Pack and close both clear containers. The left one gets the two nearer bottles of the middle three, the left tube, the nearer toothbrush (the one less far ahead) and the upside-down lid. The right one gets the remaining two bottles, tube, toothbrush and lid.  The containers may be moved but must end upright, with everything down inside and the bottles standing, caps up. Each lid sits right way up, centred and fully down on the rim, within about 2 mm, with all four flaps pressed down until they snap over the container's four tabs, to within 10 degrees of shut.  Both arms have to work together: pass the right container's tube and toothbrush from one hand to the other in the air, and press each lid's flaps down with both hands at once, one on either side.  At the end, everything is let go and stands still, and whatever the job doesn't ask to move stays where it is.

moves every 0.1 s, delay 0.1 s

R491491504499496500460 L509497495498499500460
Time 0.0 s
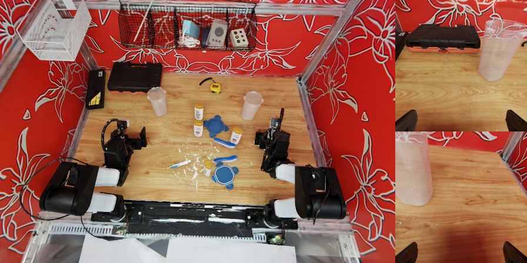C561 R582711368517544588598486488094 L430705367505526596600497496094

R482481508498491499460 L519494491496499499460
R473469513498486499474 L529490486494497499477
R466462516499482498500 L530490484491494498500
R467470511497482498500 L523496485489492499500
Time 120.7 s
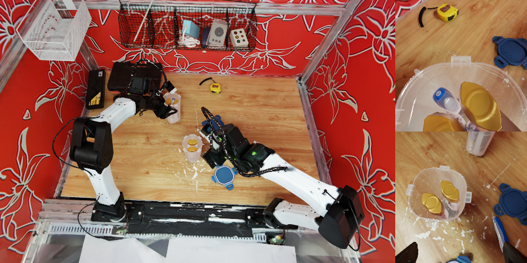C561 R512691337452576545564494577085 L473700392564567538555495416070

R523519518487485483469 L534467498511483497490
R520522519488484484490 L529469501511484496490
R518526518488483484494 L522470506512484495490
R518528520488483485500 L519471508512485494490
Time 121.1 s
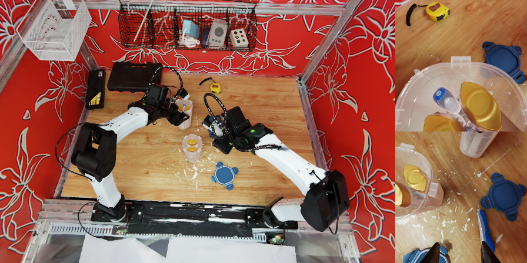C561 R520695347461586533556494583045 L486702385557570543563496422070

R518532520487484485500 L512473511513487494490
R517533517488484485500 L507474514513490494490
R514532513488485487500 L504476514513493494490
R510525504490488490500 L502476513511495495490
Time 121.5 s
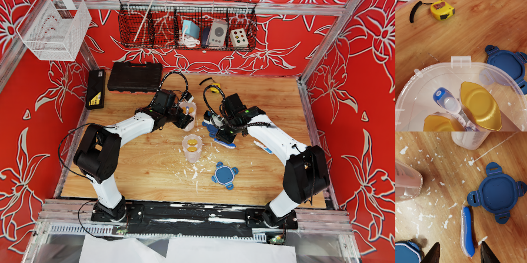C561 R524703357471593520545495589045 L489704385553569550571498429070

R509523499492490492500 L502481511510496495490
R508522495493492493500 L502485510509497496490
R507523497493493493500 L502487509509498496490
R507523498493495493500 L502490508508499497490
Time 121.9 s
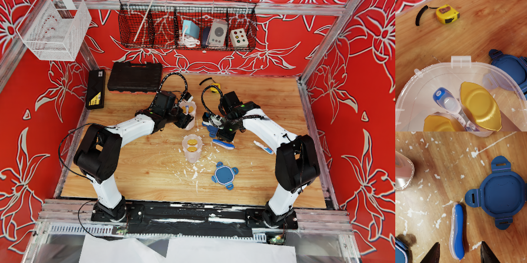C561 R526709359475596513537497593045 L489704386552566554573498431070

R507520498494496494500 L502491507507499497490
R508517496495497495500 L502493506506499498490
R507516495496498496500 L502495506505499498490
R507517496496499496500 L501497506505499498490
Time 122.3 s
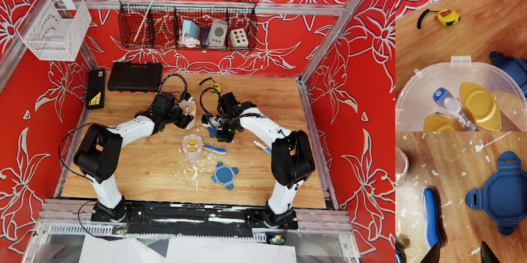C561 R526712360477597510534498594045 L489704386553564556573499432070

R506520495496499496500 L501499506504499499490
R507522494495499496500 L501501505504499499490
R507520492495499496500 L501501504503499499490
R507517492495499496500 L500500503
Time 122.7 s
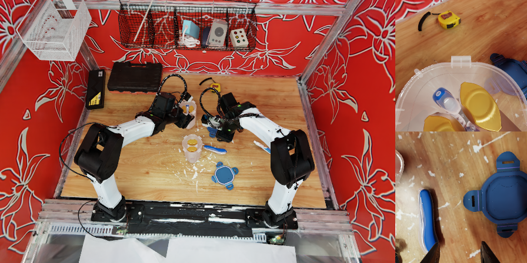C561 R526714361477597511534497594045 L489705387554562557573500432070

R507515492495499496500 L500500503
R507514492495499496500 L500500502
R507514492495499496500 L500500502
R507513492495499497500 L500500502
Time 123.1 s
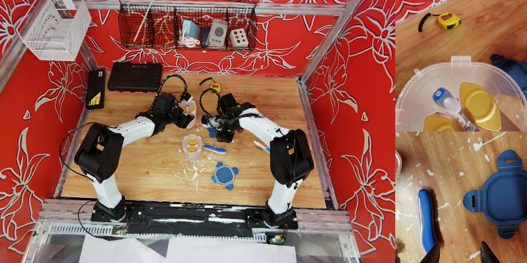C561 R526715361478597510534498594045 L489705387554562557573500432070

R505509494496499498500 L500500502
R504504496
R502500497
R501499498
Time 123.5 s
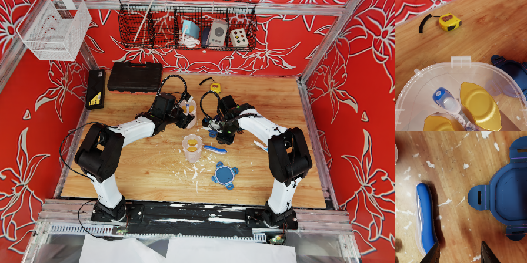C561 R527718359480598507533500594045 L490705388554561558573500432070

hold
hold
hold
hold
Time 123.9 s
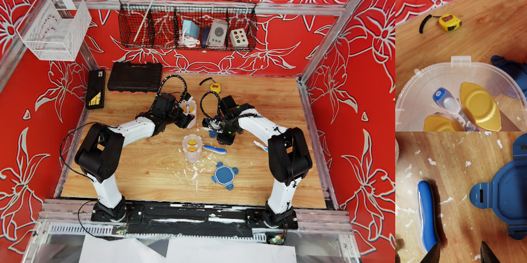C561 R528718359480598506533501594045 L490705388554561558573500432070

hold
R496496500502500505500
R494494498503500509500
R490490497505499516500
R485482498508498522500
R480477500511498527500
R476476501513497529500
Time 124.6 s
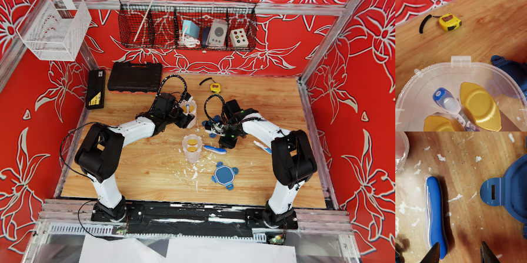C561 R528720355471595506534504594045 L490705388554561558573500432070

R473481499513497529500
R472483498512496529500
R475483503511497523500
R477483505511497522500
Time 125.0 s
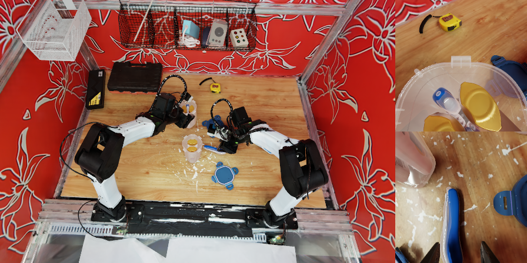C561 R524719351451586511531505595045 L490705388554561558573500432070

R479483507511498521500
R482485503510498520500
R483484504509499517500
R483483506510499516500
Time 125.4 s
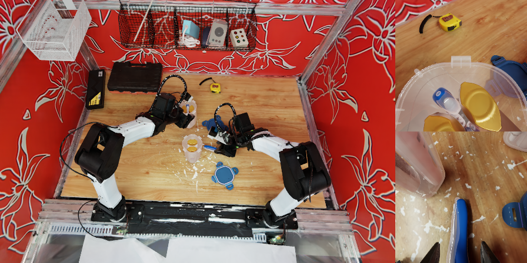C561 R521721349439578514529505596045 L490705388554561558573500432070

R484483506510499515500
R485485504509498515500
R486485504508498513500
R488484506507499511500
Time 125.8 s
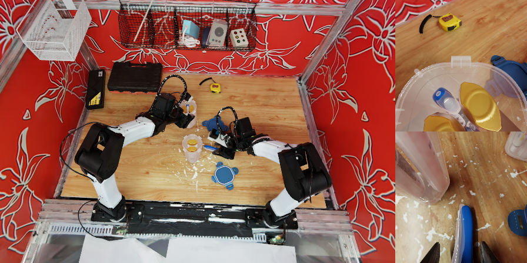C561 R519721348432571517528504596045 L490705388554561558573500432070

R490483507506499509500
R492485506505500507500
R493486505504500506500
R494488504504500505500
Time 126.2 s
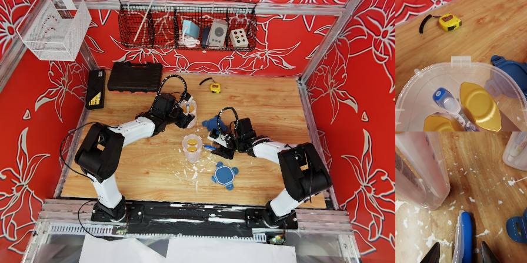C561 R517720349429568519527502596045 L490705388554561558573500432070

R495488503503499504500
R496491502503499503500
R498495501
R499498501
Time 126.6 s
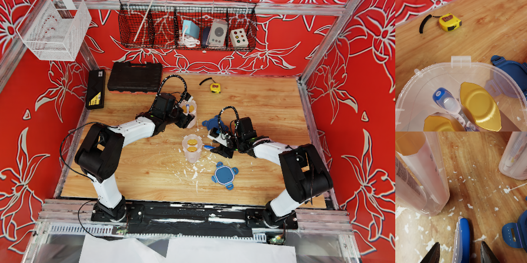C561 R516718350426564520527500596045 L490705388554561558573500432070

hold
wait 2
R500505501
R500510503501501500500
R500514502
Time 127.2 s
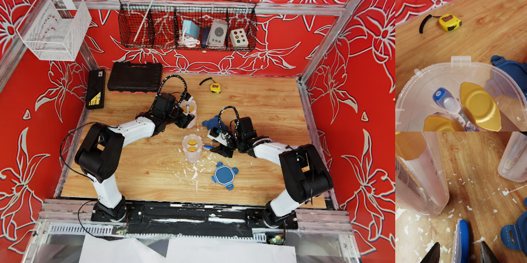C561 R516717351426563521527499596045 L490705388554561558573500432070

R501518501
R501519501
R501518501
R501517500
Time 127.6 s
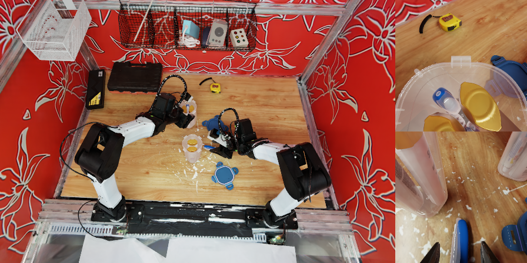C561 R516720351425562522527498596045 L490705388554561558573500432070

R502518499498501498500
R502518499497501498500
R502516499497501498500
R502513499497500498500
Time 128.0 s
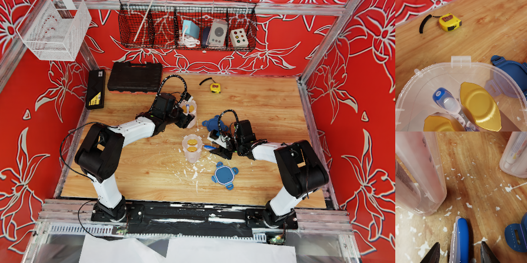C561 R516722351425562522527498596045 L490705388554561558573500432070

R502511499
R502511499
R502510499
R502510499
R501508499
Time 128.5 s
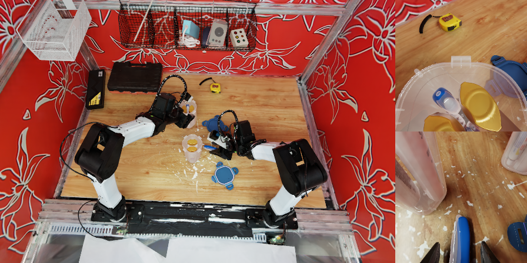C561 R516724350425563521527500596045 L490705388554561558573500432070

R501504500
hold
hold
hold
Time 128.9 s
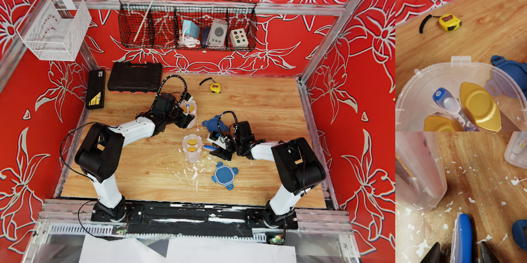C561 R516725350426564520527501596045 L490705388554561558573500432070

R500500501501501500460
R500500501501501500460
R500500501500501500476
R500500501500501500478
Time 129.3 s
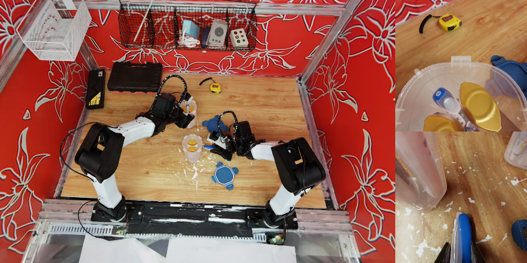C561 R516725350426564520527501596024 L490705388554561558573500432070

R500500501500500500478
R500500501500500500478
R506497502500503500490
R511493504500505500490
R518492505500508500490
R521492505501509500490
R516492502501507500490
R513494502501506500490
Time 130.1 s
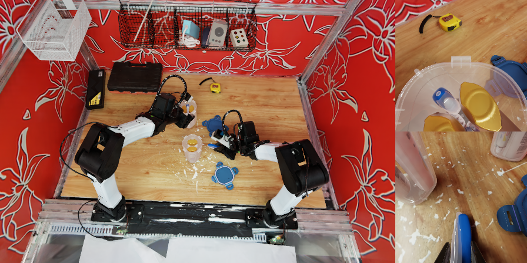C561 R521725352428564526534501594024 L490705388554561558573500432070

R511495502501505500490
R512496503501505500490
R511495504502505500490
R507494503502504500490
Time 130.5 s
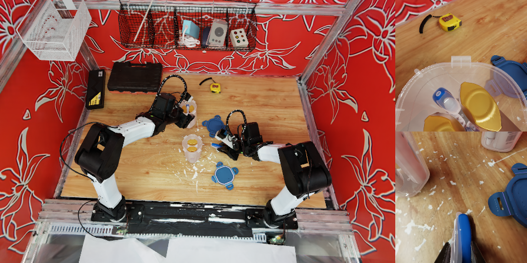C561 R525725352429565529539502592024 L490705388554561558573500432070

R506496502502503500490
R506498501502503501490
R508500502501504501490
R507500501501503500490
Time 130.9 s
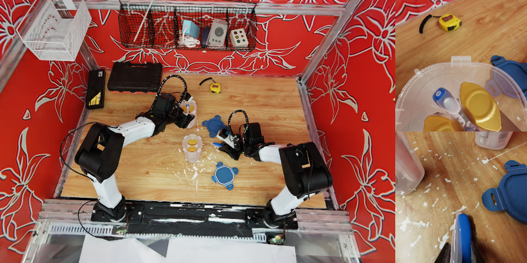C561 R527725353430564531541501591024 L490705388554561558573500432070

R505500500
R503500499
R503500498
R502500498
R502500498
R502500498
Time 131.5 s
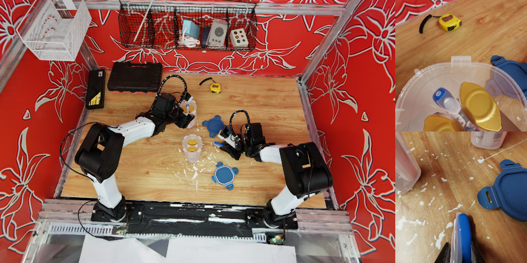C561 R528725354430564533542500591024 L490705388554561558573500432070

R502500498
R502500498
hold
hold
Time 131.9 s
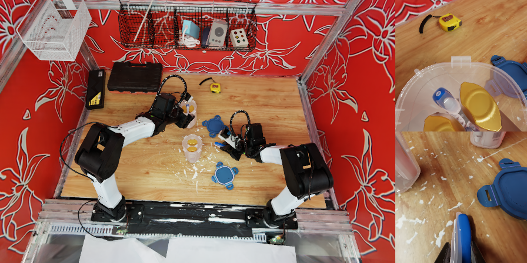C561 R528725354431564534543499590024 L490705388554561558573500432070

hold
hold
R499500499499500501522
R500500500499500501522
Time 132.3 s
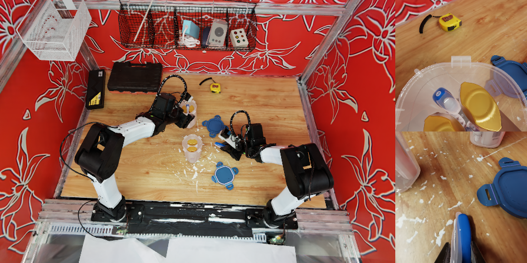C561 R528725353431564534543500590024 L490705388554561558573500432070

R499500500500500501519
hold
R498499500
R498498501
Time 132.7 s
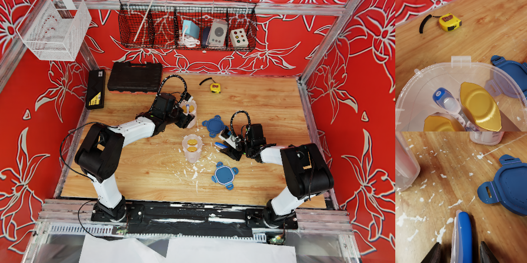C561 R529726353431565533544501590044 L490705388554561558573500432070

R498495502498499494500
R498491502495498487500
R499490504493498481500
R500493501492497477500
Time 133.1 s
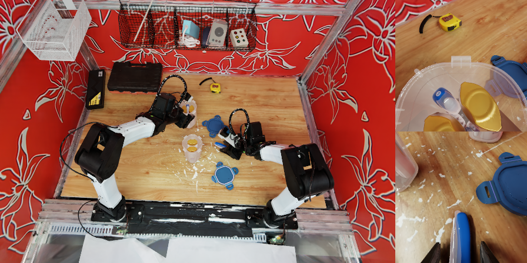C561 R528724354435569531544501590044 L490705388554561558573500432070

R504504494490498475500
R508511490487498473500
R509517490488499476500
R510520491490499480500
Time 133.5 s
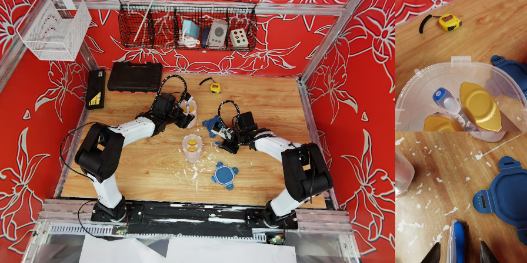C561 R526721356448582525542499591044 L490705388554561558573500432070

R510519491492499485500
R508513493495499490500
R504507497497498494500
R501504499499498496500
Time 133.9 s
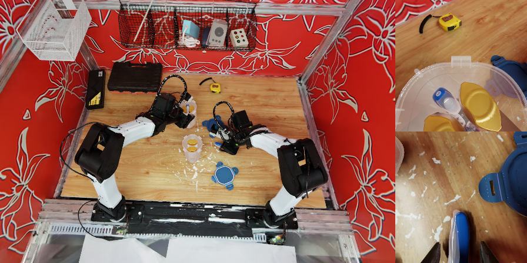C561 R529725354459589519543501590044 L490705388554561558573500432070

R499503500499498497500
R499503501499498497500
R499502501
R500502499
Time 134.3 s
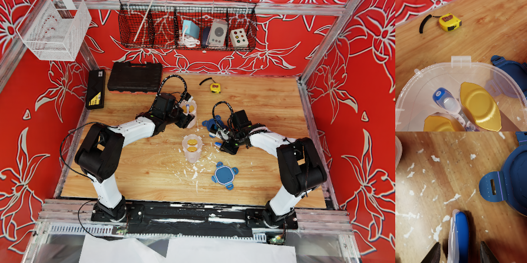C561 R529725354461590518542500591044 L490705388554561558573500432070

R500501498
hold
hold
hold
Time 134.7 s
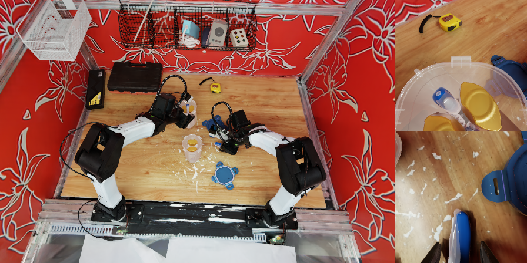C561 R529725354461591517541500591044 L490705388554561558573500432070

hold
R500500501501500500460 L500500500500500500524
R500500501500500500460 L500500500500500500524
R500500501500500500477 L500500500500500500516
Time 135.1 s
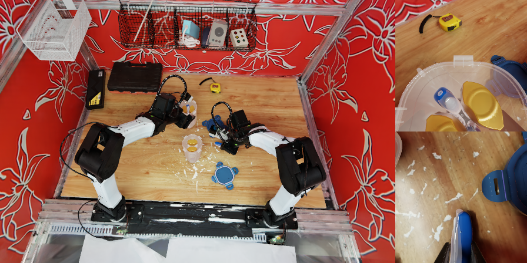C561 R529725354462591517541500591023 L490705388554561558573500432084

R500500501500500501479
R500500500500500501479
R500500500500500501479
R500496500 L495495495
R500492500 L490489489
R500484500 L484482481
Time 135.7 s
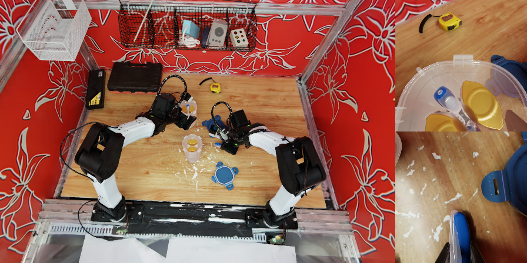C561 R529725354462591517541500591023 L489706387553562558573500432092

R500476500 L481469477
R499470500499503502490 L479459477505501501500
R498466500498506502490 L477458475506503503500
R496467499496510503490 L481464469507506508500
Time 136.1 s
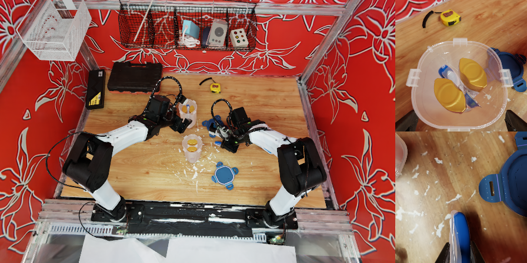C561 R529721354462591516541501591023 L484699380553562558573501432092

R495470498494512503490 L485470463508508513500
R495475496494512503490 L488476466508508514500
R493476495493513504490 L493478464509508516460
R492474496493514504490 L497479461509509518460
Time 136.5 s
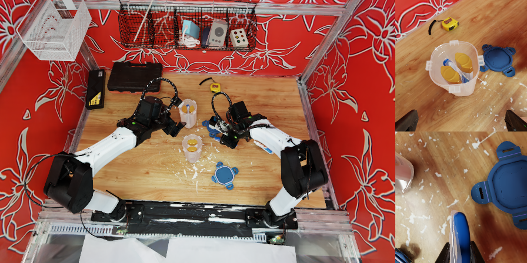C561 R527715355462591515550506587023 L479689371551562560568513428083

R492475497494512504490 L497483465508507517464
R490473498494513504490 L497481465509507517484
R489474497493513504490 L497481464510507518492
R490477496494512504490 L497484468509506516500
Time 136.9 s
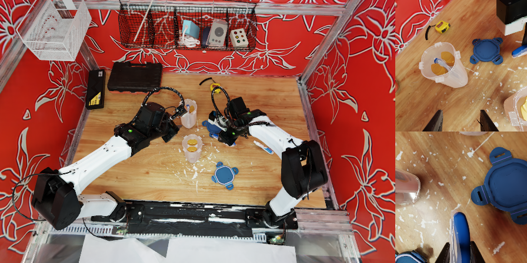C561 R525709356462591515559512580023 L481683360547564561558529424038

R489477496493513504490 L499481467510506517500
R489478496492514504490 L499479468511506518500
R489479497493512504490 L498480474510505515500
R487480498492513504490 L501472474512506515500
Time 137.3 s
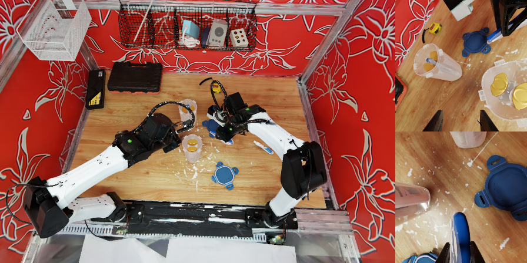C561 R521703356461591515567517572023 L483680347543566561543544422038

R487482496490514504490 L502467474514506516500
R489486496491512503490 L500470480512504512500
R487485495490513504490 L502470479513506513500
R485484495489514504490 L500471480514506516500
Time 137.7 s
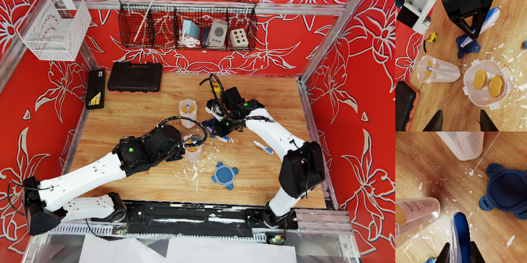C561 R518697357460590515574523563023 L487675338540566564528558423038

R482480496489516504490 L505469480516508519500
R480479497488517504490 L509469481516510520500
R481479496487518504490 L508475490516508521500
R482480496487518504490 L507480495516508522500
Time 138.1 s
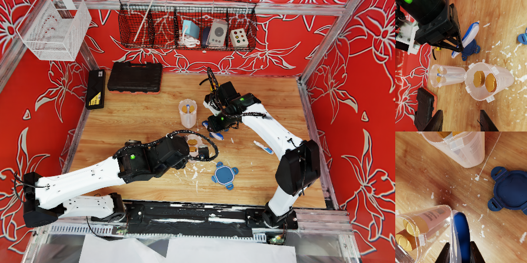C561 R512691358458590514581530551023 L491668330537563568508571430038

R483482494486518504490 L507482499517508522500
R483482494486518504490 L507482502517509522500
R483481494486518504490 L507482506518509522500
R483481494486518504490 L508482509518510521500
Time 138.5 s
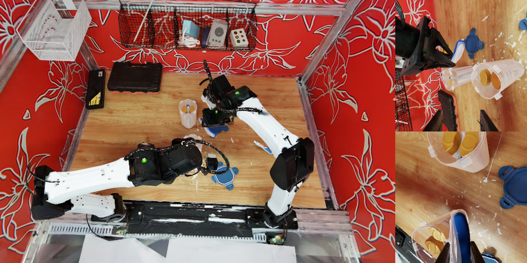C561 R506684359456589512586537534023 L496666328532560573484579441038

R482481494486518504490 L507484512518511521500
R483481494486517504490 L507485514517511520500
R488488494489513503490 L506484512514508513500
R490490494490512502490 L503487513510505507500
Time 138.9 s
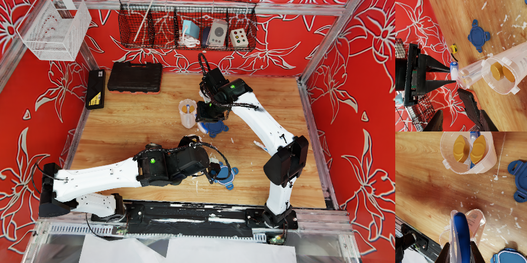C561 R500678359454588510588544517023 L498665330528556578460581456038

R492491494491511502490 L501490514507502503500
R490489496492510502490 L499493515505501501500
R491490496493508502490 L497496514504500500500
R493494496494506501490 L498498510
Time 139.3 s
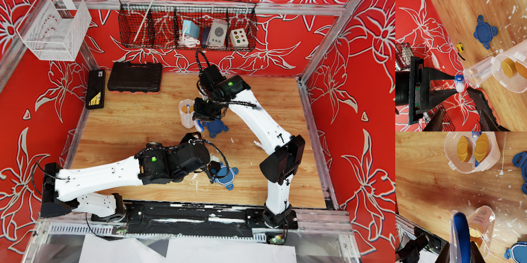C561 R497674359453588509588547506023 L499664334528552580454581463038

R494496496494505501490 L499497508
R494496496495505501490 L499496508
R493494496495505501490 L499497509
R493492496496505501490 L499498509
